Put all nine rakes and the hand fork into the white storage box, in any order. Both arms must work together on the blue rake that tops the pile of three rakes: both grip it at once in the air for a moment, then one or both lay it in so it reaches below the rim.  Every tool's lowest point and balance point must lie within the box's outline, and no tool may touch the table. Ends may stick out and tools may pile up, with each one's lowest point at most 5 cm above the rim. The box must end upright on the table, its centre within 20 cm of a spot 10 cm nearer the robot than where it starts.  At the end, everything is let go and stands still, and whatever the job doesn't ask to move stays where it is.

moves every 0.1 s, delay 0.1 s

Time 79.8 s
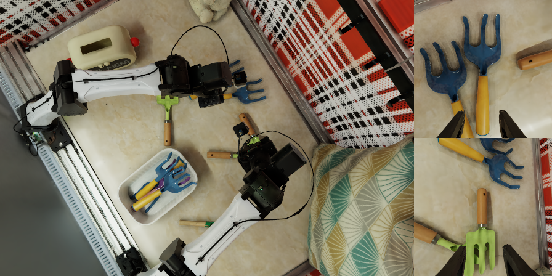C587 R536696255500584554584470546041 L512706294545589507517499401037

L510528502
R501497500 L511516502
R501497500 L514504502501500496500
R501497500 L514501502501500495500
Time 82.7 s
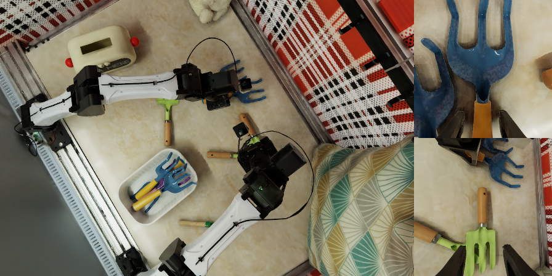C587 R536696255500584553584471546041 L517723295543590507516500401037

R510501469 L499501499500499500481
R515499462501501499500 L499501499500500500481
R512499475 L499501500500500500481
R506499489503499499500
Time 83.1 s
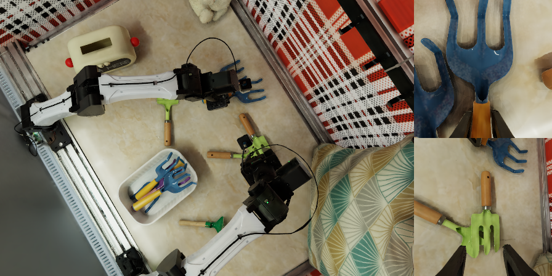C587 R539696245501586551585472545041 L518723295543590507516500401020

R500501502503498500500 L498486500
R495504505502497502500 L498471500
R494504504502498502500 L498465500
R494504504502498502500 L499453500500500498490
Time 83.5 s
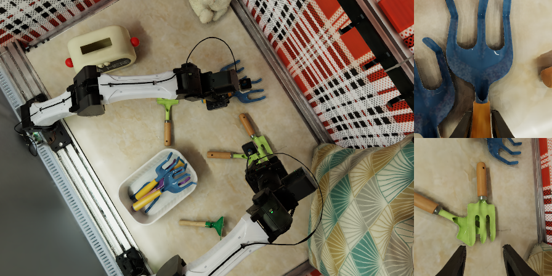C587 R542695242504585552585469544041 L517721295543590507516500401020

R495505504 L498451500500500497490
R497501503 L495452499
R498499503 L495446499500500496490
R498500501 L496443499501500493490
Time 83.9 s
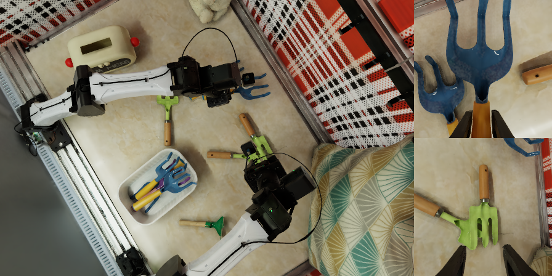C587 R540696243502584554585470544041 L519707296547588507516500401020

L492452498500500494490
L492458498500500495490
R501498500 L491445494501499493490
R501498500 L488437489501498492490
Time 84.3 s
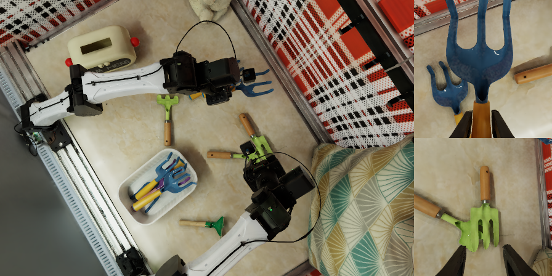C587 R540697243501584554585471545041 L518700295549587508516499401020

R501498500 L485431485501497491490
R501498500 L488441487501497492490
L482450481501495496490
L476461477500493500490
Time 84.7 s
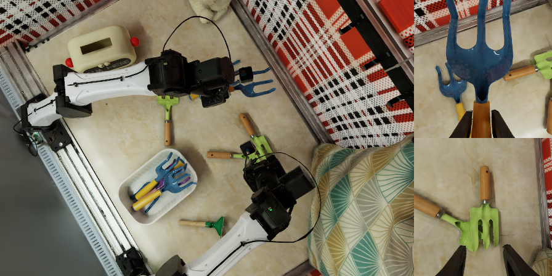C587 R540697243501584554585471545041 L516688292553584508517499401020

L469466471500491504490
L474467477500493502490
L471468477501492501490
L469468478502490500490
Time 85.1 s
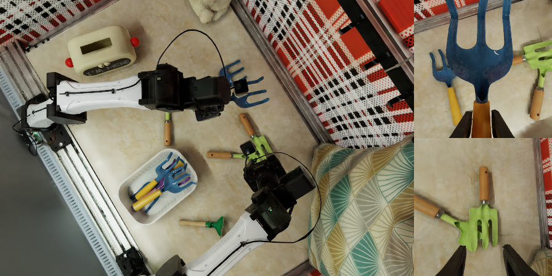C587 R540696244501584554584470544041 L510685282548587511522500402020

L464469475502488500490
L473470481502491498490
L473474478502491496490
L471479479503489495490
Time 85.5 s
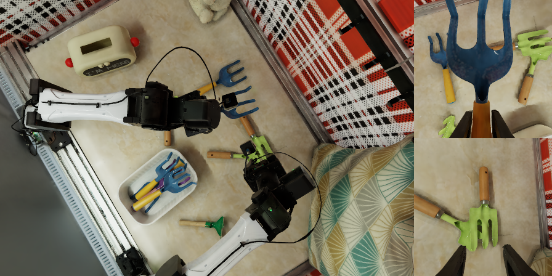C587 R540696244501584554584470544041 L502682273544589515528502404020

L468480475503488493490
L480474481502490490490
L483470479502490488490
L482471480502489488490
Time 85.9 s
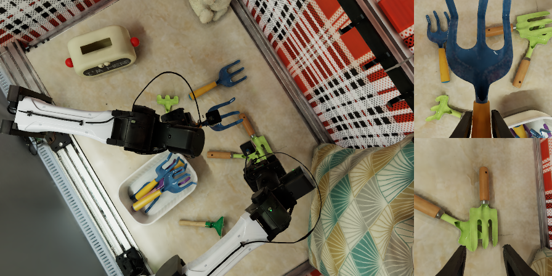C587 R540696244501584554584470544041 L492683264541589520534505406020

L475476477503488489490
L480477482502490490490
L480477481502490490490
L479477482502488489490
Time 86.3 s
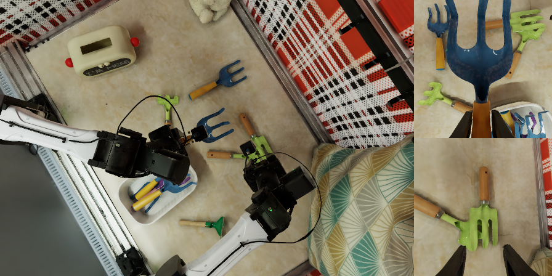C587 R540696244501584554584470544041 L486681254544587524539506408020

L472478479503487490490
L477478484502490491490
L475478483502490491490
L472480486503488492490
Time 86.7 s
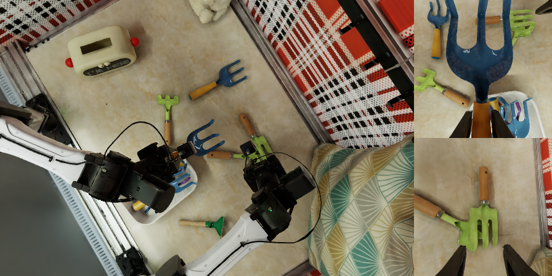C587 R540696244501584554584470544041 L480680244547584528546504411020

L467481483504487492490
L472482487503490493490
L472486488503490493490
L471490489504489493490
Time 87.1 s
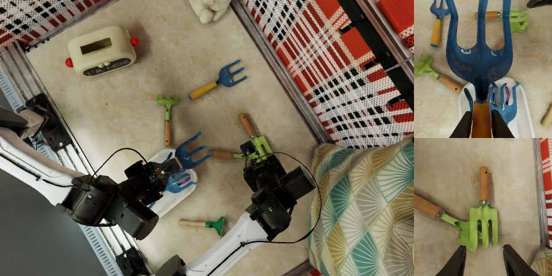C587 R540696244501584554584470544041 L473680235549581532552503414020

L467492486504488492490
L473491490504490493490
L477502493504491495490
L480513497505491495490
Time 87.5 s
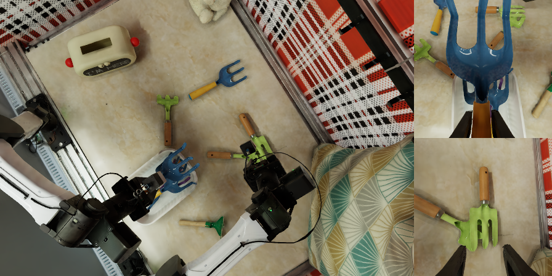C587 R540696244501584554584470544041 L466680226551579535557499418020

L481523498506491496490
L484519497506493496490
L491516495504495495490
L495515499504495495490
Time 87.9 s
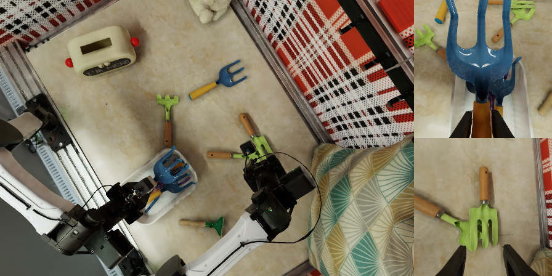C587 R540696244501584554584470544041 L460687223550577539562500422020

L496515502504496496490
L496514501505497497490
L497510501505497497490
L497507501505498497490
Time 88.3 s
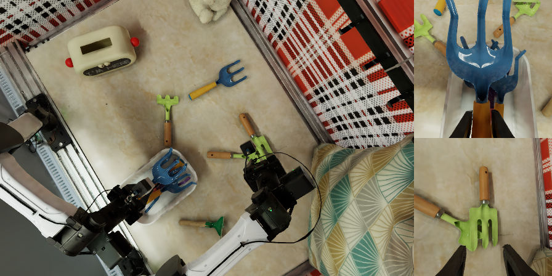C587 R540696243501584554584470544041 L459692222550576541564498423020

L497506503505498497490
L496506504505498498490
L497506504505498498490
L497506504505499498490
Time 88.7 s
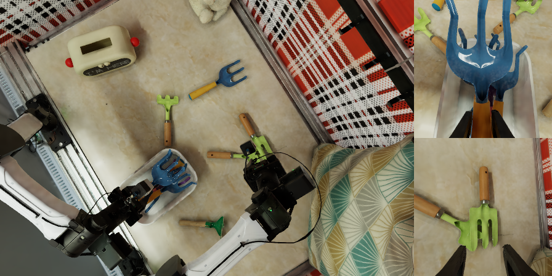C587 R540696243501584554584470544041 L458695220551576541566497425020

L497504505506499499490
L498501505506500499490
L499498505506500499490
L499496506506500499490
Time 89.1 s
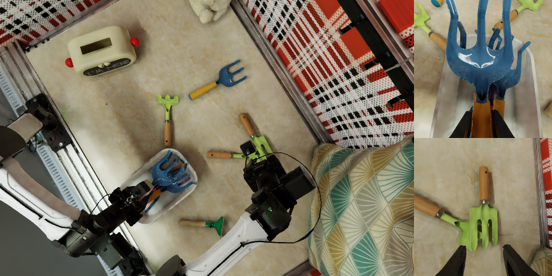C587 R540696243501584554584470544041 L457698220551576541566497425020

L499496506506500499490
L498496506506500499490
L498496506505500499490
L498497505504500500490
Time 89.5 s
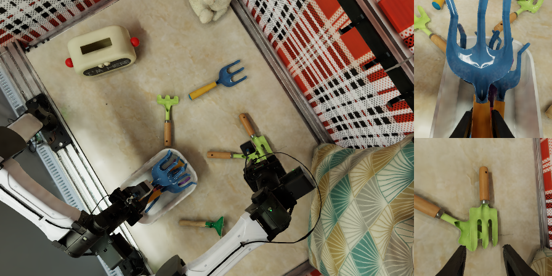C587 R540696243501584554584470544041 L458698220551575543566497425020

L498498504
L499499503
hold
hold
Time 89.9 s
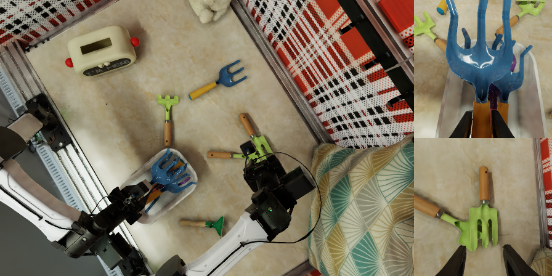C587 R540696243501584554584470544041 L457697221552573545566500425020

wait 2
L500503499
L500506499
L500508499
L500510499
L500513499
L501513499
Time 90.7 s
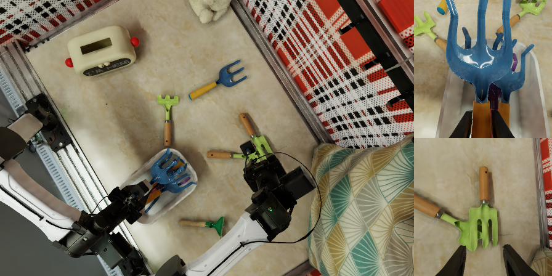C587 R540696243501584554584470544041 L457698222551573546566501425020

L501513499
L501513499
L501512499
L501513499
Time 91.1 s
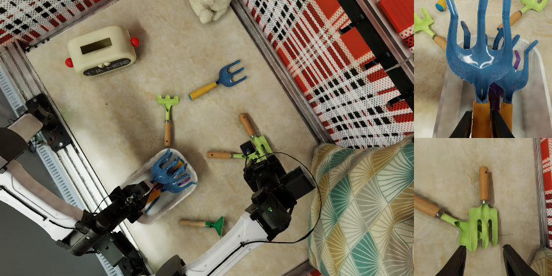C587 R540696243501584554584470544041 L457701222551573546566501425020

L501513499
L501513499
L501513499
L501513499
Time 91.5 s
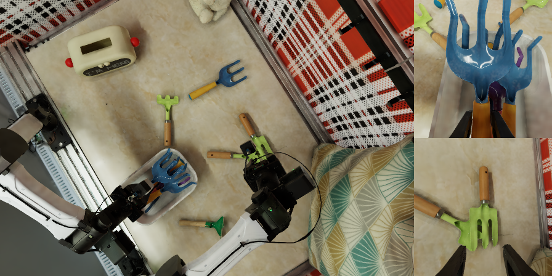C587 R540696243501584554584470544041 L457703222551573546566501425020

L501513499
L501513499
L501513499
L501513499
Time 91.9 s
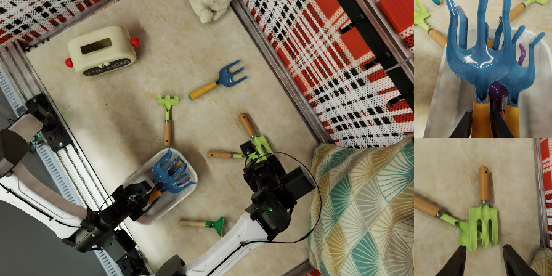C587 R540696243501584554584470544041 L457706222551573546566501425020

L501514499
L500516499
L500516498
L499518498
